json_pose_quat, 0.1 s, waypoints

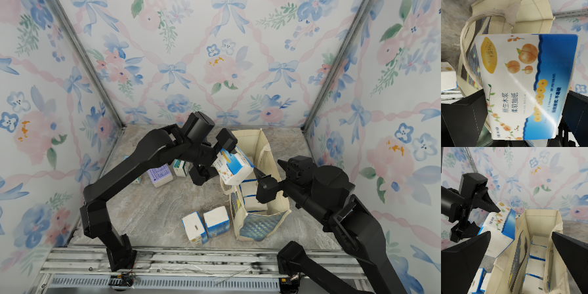R 181 -186 410, 81 51 -30, 47 -86 -20, 86. L 225 -71 364, 27 -68 -68, 38 -57 73, 72. Camera -126 -51 867, 63 1 -77, 3 -100 1
{"right": {"position": [0.181, -0.186, 0.410], "rotation": [0.223, -0.793, -0.142, -0.549], "gripper": 0.086}, "left": {"position": [0.225, -0.071, 0.364], "rotation": [0.398, 0.886, 0.233, 0.047], "gripper": 0.072}}

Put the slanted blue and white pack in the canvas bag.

{"right": {"position": [0.173, -0.194, 0.422], "rotation": [0.256, -0.772, -0.085, -0.576]}, "left": {"position": [0.229, -0.097, 0.380], "rotation": [0.455, 0.840, 0.294, 0.028], "gripper": 0.031}}
